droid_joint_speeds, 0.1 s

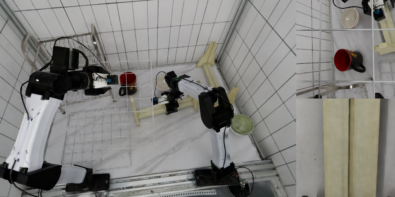R joints 22 125 93 -53 -19 -80, 384 -96 28, -4 32 -95, 98 20 3, 79. L joints -15 81 105 -69 20 78, 319 161 370, 54 -51 -67, -77 1 -63, 52. Camera -100 0 864, 55 0 -83, -4 -100 -3

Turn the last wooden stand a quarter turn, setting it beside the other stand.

[0.00, 0.01, -0.02, 0.02, 0.00, 0.00, 0.14, 0.00, 0.00, 0.00, 0.00, 0.00, 0.00, 0.87]
